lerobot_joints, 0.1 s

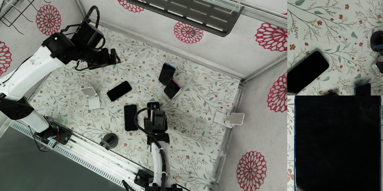R joints 22 88 37 -15 -3 -6, 294 -174 30, 41 21 -89, 49 -87 2, 71. L joints -22 108 112 -67 4 -51, 413 124 248, 40 -24 -88, 38 -84 40, 92. Camera 161 -170 853, 27 13 -95, 43 -90 0
{"right_j1.pos": 22.2, "right_j2.pos": 87.6, "right_j3.pos": 37.5, "right_j4.pos": -14.6, "right_j5.pos": -2.9, "right_j6.pos": -5.9, "right_grip.pos": 76, "left_j1.pos": -21.8, "left_j2.pos": 108.3, "left_j3.pos": 112.2, "left_j4.pos": -66.6, "left_j5.pos": 4.2, "left_j6.pos": -50.9, "left_grip.pos": 99}

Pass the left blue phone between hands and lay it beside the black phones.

{"right_j1.pos": 22.2, "right_j2.pos": 88.4, "right_j3.pos": 36.2, "right_j4.pos": -16.4, "right_j5.pos": -3.7, "right_j6.pos": -6.6, "right_grip.pos": 60, "left_j1.pos": -21.8, "left_j2.pos": 108.3, "left_j3.pos": 112.2, "left_j4.pos": -66.6, "left_j5.pos": 4.2, "left_j6.pos": -50.9, "left_grip.pos": 99}
